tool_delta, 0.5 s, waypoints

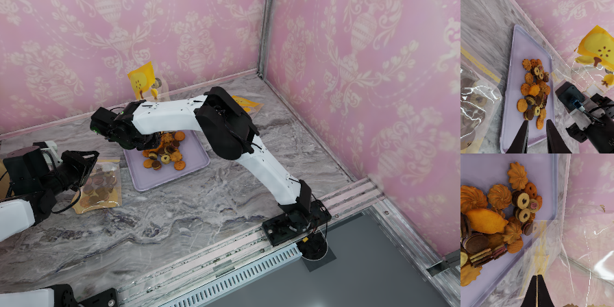R -251 581 572, 4 61 79, -13 -78 61, 3. L -392 559 436, 20 43 88, 51 -81 28, 19. Camera 712, 0 78 63, 100 1 0

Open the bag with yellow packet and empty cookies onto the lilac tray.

R477519492528511558497 L461560631479470456481
